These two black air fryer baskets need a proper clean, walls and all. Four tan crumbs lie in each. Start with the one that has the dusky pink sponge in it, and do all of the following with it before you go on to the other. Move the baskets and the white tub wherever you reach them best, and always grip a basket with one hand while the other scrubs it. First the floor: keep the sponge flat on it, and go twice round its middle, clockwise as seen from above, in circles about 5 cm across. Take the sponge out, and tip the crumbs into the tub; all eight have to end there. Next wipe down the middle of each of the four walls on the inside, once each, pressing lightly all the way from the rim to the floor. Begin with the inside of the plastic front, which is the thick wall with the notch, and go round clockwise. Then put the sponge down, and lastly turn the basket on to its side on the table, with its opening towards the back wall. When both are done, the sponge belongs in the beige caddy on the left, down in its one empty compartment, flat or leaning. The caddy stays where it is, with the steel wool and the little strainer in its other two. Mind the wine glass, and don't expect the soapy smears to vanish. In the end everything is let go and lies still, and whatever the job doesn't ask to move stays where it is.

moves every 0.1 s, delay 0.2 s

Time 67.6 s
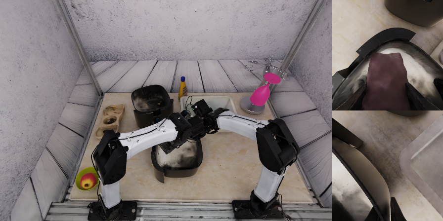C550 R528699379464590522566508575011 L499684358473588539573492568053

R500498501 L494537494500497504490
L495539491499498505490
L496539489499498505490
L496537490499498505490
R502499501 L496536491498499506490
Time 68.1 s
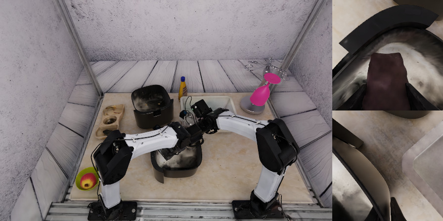C550 R527699379463590522565508575011 L499697356474588539572491569053

R502499501 L498531494499499505490
R502499501 L501527496499499504490
R502499501 L506522498499499502490
R502499501 L510519499500499500490
L512509497499499501490
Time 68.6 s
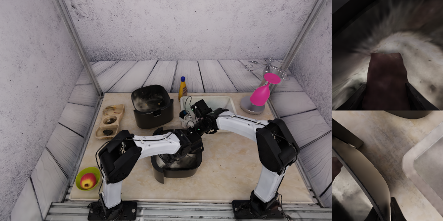C550 R527699379463590522565508575011 L499705354473588538572492569053

L513499496
L515490499498505502490
L515483502498511501490
L510481502498516501490
L505479501497520501490
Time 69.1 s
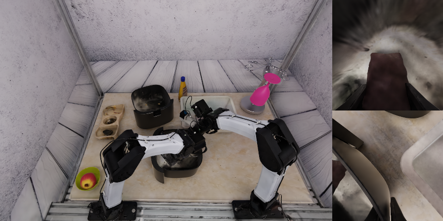C550 R527699379463590522565508575011 L504704355475589539573491568053

L504474502498521500490
L503473503498522500490
L501475507498521501490
L500477510497521502490
L502476514498521502490
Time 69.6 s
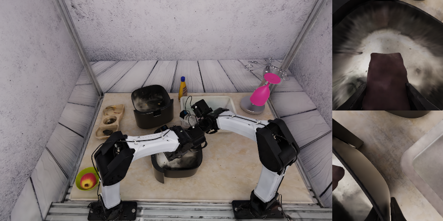C550 R527699379463590522565508575011 L505696356484590541585492551053

L505472516499521501490
L508466520501521499490
L508462523501521498490
L507470517501516498490
L507481510501511499490
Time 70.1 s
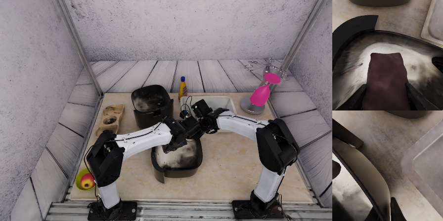C550 R527699379463590522565508575011 L504688361491591541595495531053

L507491502501507499490
L507494501501504499490
L507494502501503498490
L507494502502502498490
L507493503502501498490
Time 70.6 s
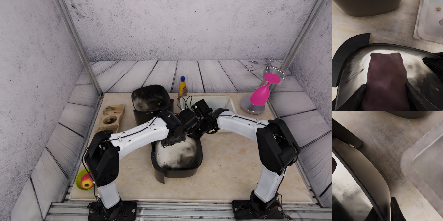C550 R527699379463590523565508575011 L504683364495591541598496521053

L505494503
L504496503
L502499501
hold
hold
